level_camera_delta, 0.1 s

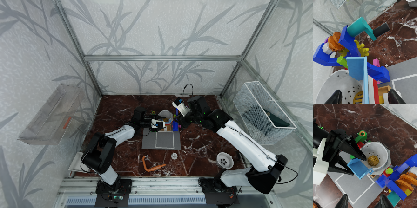R 122 604 406, -49 71 50, 70 -1 71, 40. L 48 723 444, 92 33 23, -2 61 -79, 55. Camera 894, 0 77 64, 100 0 0

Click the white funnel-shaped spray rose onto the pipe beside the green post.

R500500500500500500499 L502488499504502498501
